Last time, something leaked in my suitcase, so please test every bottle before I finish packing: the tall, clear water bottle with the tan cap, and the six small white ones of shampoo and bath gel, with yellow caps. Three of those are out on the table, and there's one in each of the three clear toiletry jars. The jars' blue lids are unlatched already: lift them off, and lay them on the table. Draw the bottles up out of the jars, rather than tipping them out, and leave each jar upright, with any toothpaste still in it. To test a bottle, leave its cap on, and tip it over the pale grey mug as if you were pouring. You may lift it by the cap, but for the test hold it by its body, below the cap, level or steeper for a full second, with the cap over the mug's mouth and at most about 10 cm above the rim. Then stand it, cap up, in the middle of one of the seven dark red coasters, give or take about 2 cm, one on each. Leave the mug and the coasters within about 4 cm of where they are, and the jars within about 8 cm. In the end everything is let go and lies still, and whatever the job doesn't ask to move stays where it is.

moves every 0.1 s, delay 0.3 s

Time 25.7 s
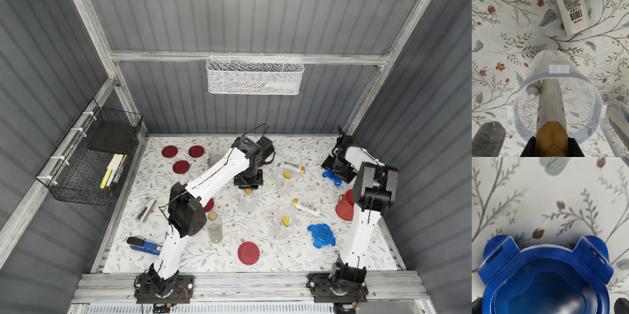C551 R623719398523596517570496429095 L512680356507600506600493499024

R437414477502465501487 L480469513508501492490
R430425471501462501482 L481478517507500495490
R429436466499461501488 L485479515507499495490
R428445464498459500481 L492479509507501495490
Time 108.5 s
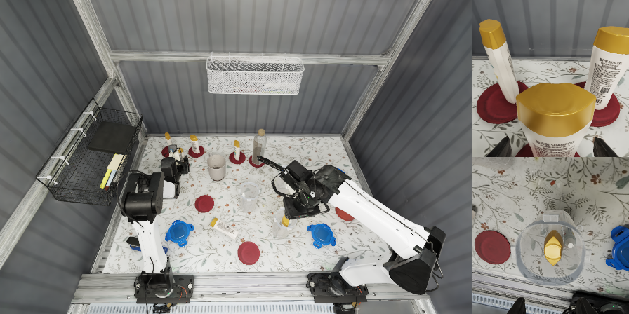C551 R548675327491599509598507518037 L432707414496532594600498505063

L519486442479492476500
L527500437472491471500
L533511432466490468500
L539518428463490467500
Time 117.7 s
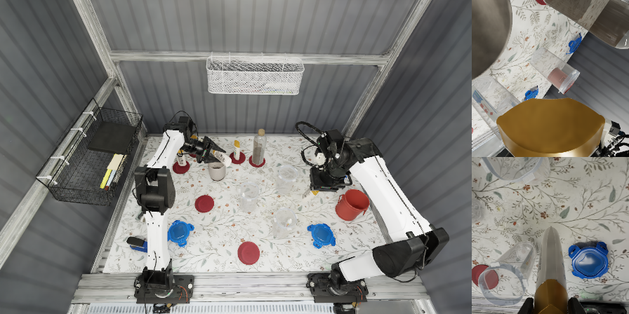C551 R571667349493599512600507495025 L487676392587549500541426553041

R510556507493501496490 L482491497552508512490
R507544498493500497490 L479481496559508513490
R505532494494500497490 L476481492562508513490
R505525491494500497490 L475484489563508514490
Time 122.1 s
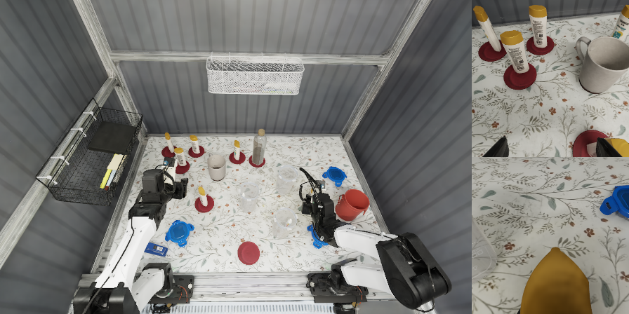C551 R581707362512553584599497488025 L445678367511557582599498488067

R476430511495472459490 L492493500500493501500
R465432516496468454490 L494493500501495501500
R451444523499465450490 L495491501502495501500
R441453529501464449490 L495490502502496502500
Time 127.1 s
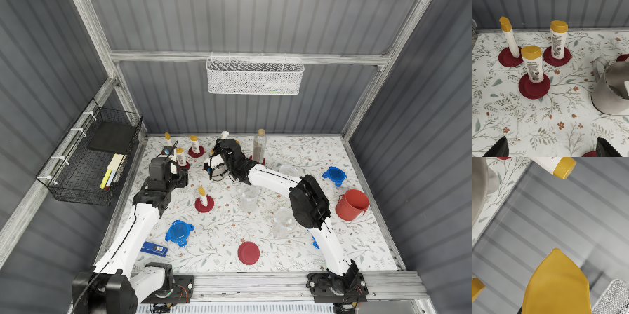C551 R482677411464527589444417503025 L443672374500554584600499501067

R501472419473495541490 L478541567507498501500
R503471409470495543490 L480539565505498501500
R510482405466496541490 L486524562505499501500
R514494407464496538490 L489515558506500501500
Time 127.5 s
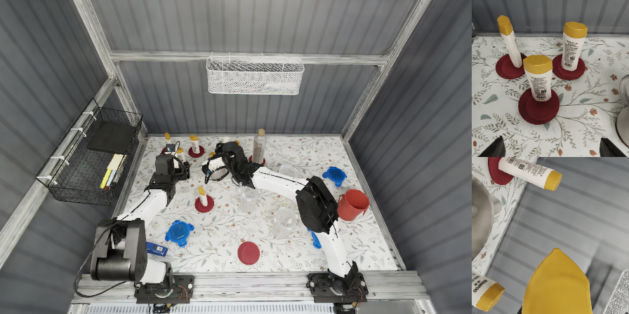C551 R483674401458531585463408515025 L438690391496553585600499505073

R519508408460497533490 L491509547505500501500
R521516409458497530490 L491509539504500501500
R523522409457497527490 L492508532
R525526409456497525490 L492508529
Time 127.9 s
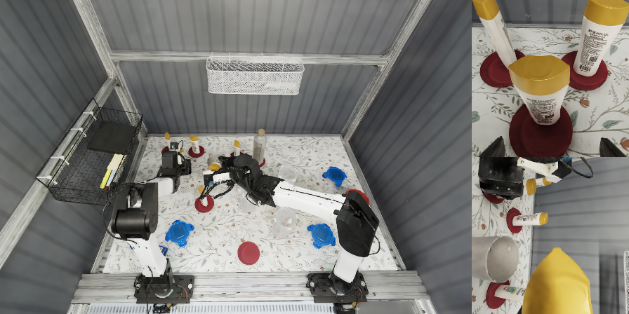C551 R486663371441532574500408540025 L435704407495554584600499507073

R527532411454498522490 L492506523
R529536414453498520490 L492505518
R530544421453499517490 L492502512501500500495
R531551426454499515490 L493501510501500500495
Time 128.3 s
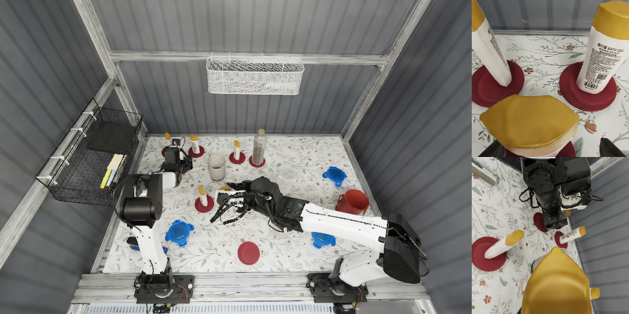C551 R493665342428538558520432570025 L434707416495553585600499507073

R529557441458500513490 L493500509501500500490
R526559453463501512490 L493501508500500500493
R519554472473503510490 L493502507500500500489
R513547483481503509490 L493502507500500500492
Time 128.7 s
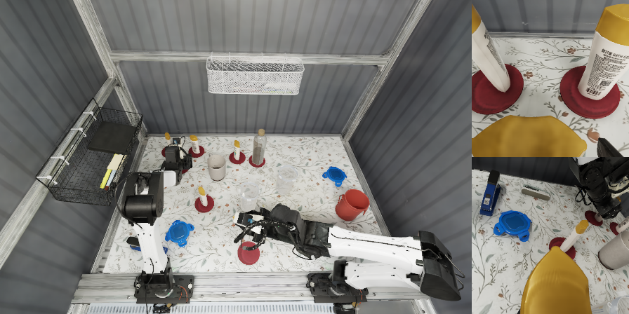C551 R503675317418543538527470591025 L434708418495553585600499507067

R506536491489502507490 L495503504499500501487
R502530495494501505490 L497503502499500501491
R501527497496500502490 L500502500499500500483
R503527497497500500490 L500501500499500500487
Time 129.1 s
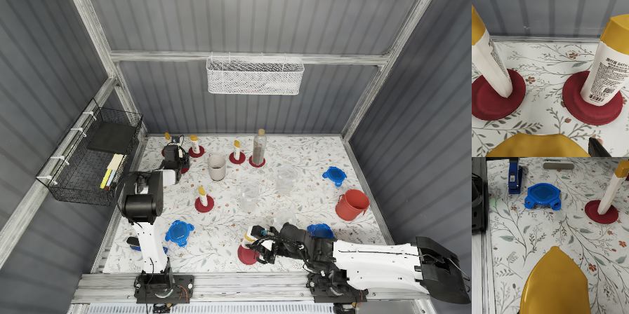C551 R511694308417548529531496595025 L433707419495552585600499507053

R505524498498500498490 L500502499499500500488
R507522499498501497490 L501501499499500500489
R507517500498501498507 L501500499499500500489
R507514500499502498500 L501499498
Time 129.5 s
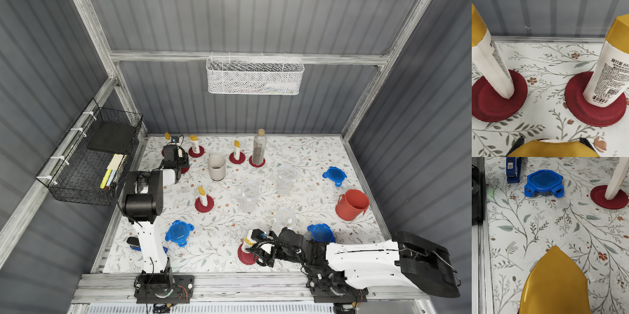C551 R511702308418549528532499595025 L432707420495552585600499507041

R507513498499501498514 L500495497
R507512498498501498505 L500492495
R508513499498501497516 L499491492
R509515498498501496512 L498489488501500500490
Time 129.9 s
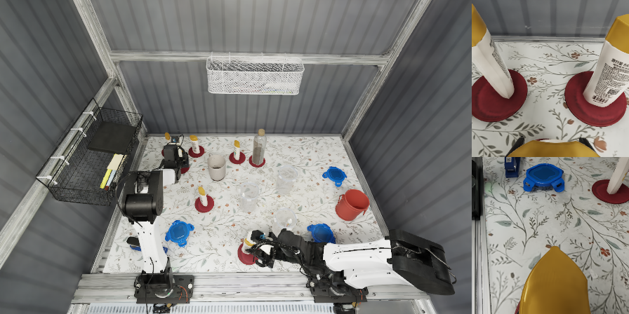C551 R511704308418549528532499595027 L432707420495552585600499507041

R515519496497501493511 L497492486
R521521494496501491500 L497494485
R530514491496501489506 L497497488
R537508488496501489505 L498500490
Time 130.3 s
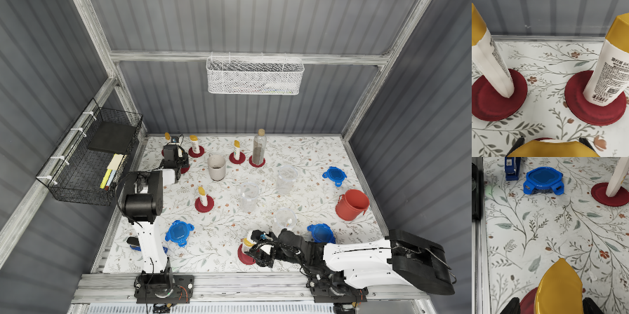C551 R512704308418549529532499595046 L432707419495553585600499507041

R540498487496501490507 L498502491
R542497487495501488505 L498504491499499500490
R537487488495501488500 L498504491499499500508
R530475490496500489500 L498503491
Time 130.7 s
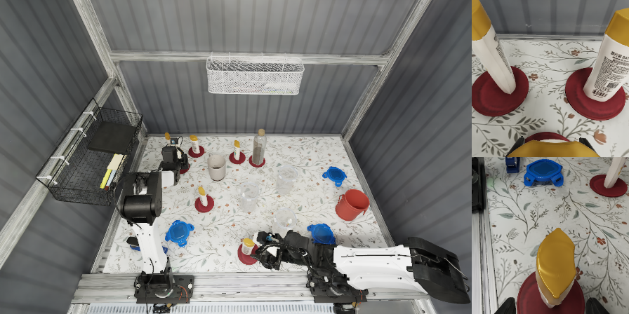C551 R518702306418550529533499594053 L432707418495551586600499506041

R520461493497500493500 L498503491499499500514
R516456495498500495500 L498503491498499500506
R512469496498500496500 L498502492499499500517
R509477497499500497500 L498500493499499500512
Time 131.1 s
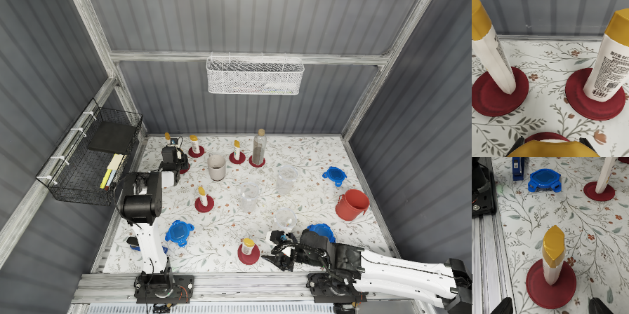C551 R525690303418549529533500594056 L432707418495551586600499506043

R507492498499500497500 L499496490499500501510
R505499498499500497500 L499490488
R505501499499500497500 L501481478500500501500
R504500499 L502474470500500500500
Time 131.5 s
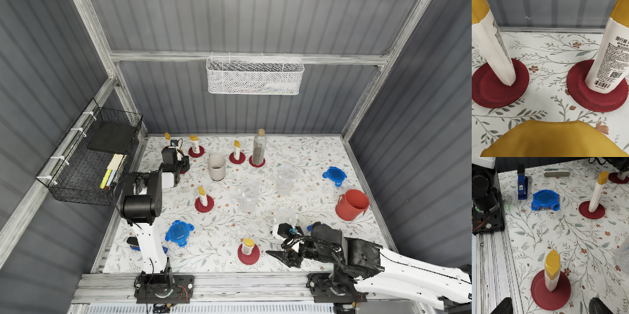C551 R527676303417548529533500594056 L432710416495554584600499506062

R503499499 L503464460499500500506
R503498499 L503459455499499500506
R502497499 L503455456
R502498500 L503456458499500500500
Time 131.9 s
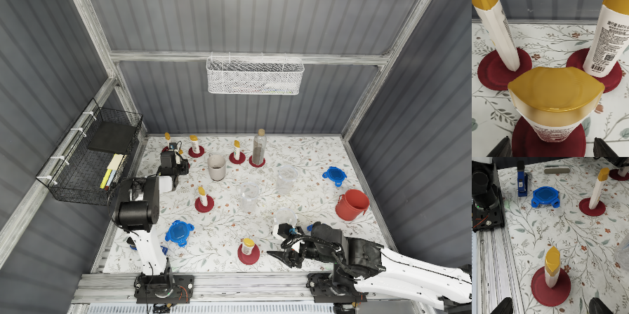C551 R528677302418549529533500594056 L432707408495555583600499506065

L503466469500500500500
L502476478501500500500
L501492487
L501502493
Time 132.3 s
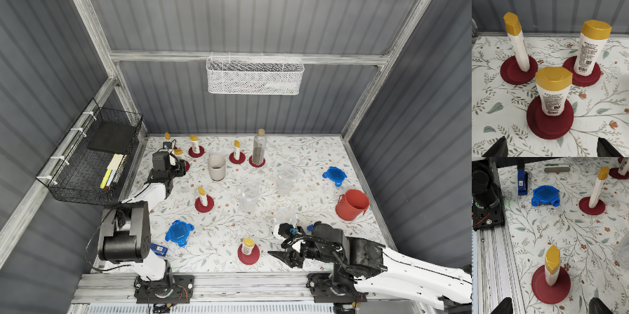C551 R528676302418550529533500594056 L432689395495552585600499506068

L501504496
L501502497
L501501498
hold
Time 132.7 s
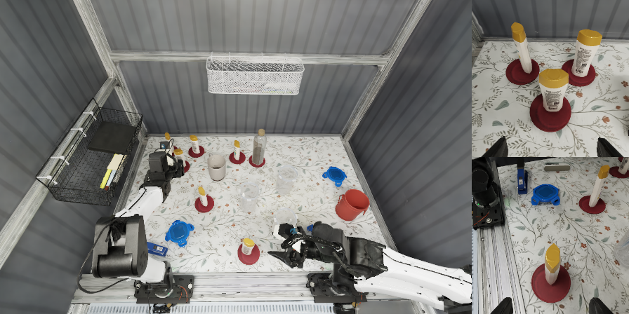C551 R529676302419551528533500594056 L433685391495551586600499506068

hold
hold
L501498500
L501498500
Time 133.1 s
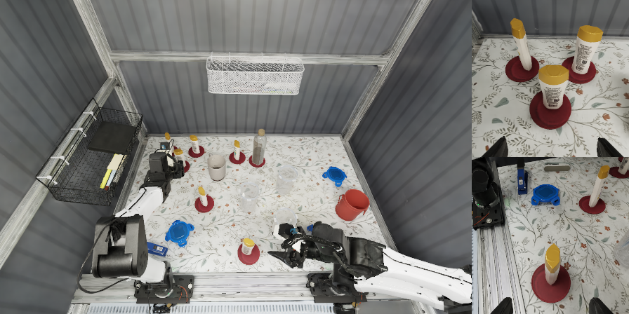C551 R529676302419550529533500594056 L433686391495552585600499506068

hold
hold
hold
hold
hold
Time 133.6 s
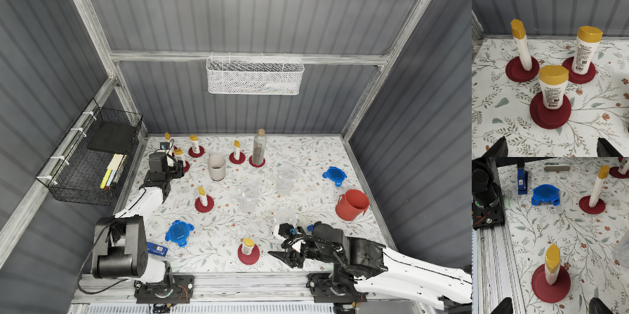C551 R529676302419550529533500594056 L433685391495552585600499506068

hold
hold
hold
hold
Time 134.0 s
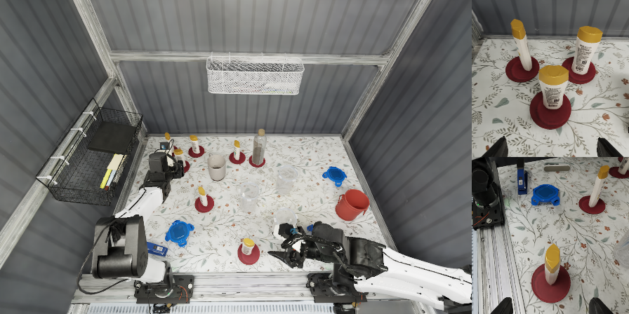C551 R529676302419550529533500594056 L433685391495552585600499506068

hold
hold
hold
hold
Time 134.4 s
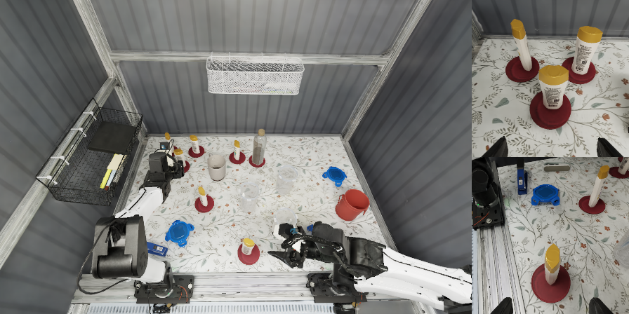C551 R529676302419550529533500594056 L433685391495552585600499506068

hold
hold
hold
hold
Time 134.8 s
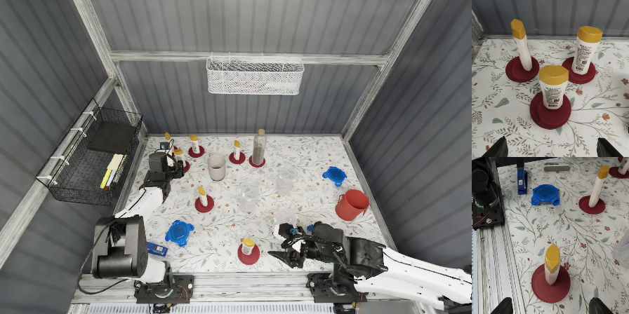C551 R529676302419550529533500594056 L433685391495552585600499506068

done
